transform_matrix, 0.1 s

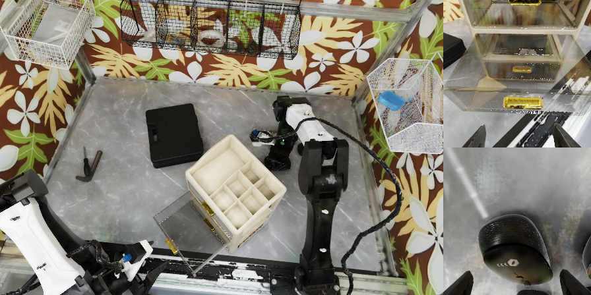R 393 -234 40, -17 -5 -98, 93 -35 -14, 80. L 22 110 146, 66 -63 -41, -68 -73 1, 66. Camera -91 -46 887, 52 2 -86, 9 -100 3
right matrix: 0.335 0.927 -0.168 0.393 0.936 -0.347 -0.050 -0.234 -0.105 -0.140 -0.985 0.040; gripper: 0.080
left matrix: 0.306 -0.684 0.662 0.022 -0.270 -0.729 -0.629 0.110 0.913 0.014 -0.408 0.146; gripper: 0.066

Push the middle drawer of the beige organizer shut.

right matrix: 0.325 0.939 -0.115 0.395 0.943 -0.331 -0.035 -0.231 -0.071 -0.097 -0.993 0.074
left matrix: 0.252 -0.709 0.659 0.022 -0.262 -0.706 -0.658 0.108 0.932 -0.007 -0.363 0.146
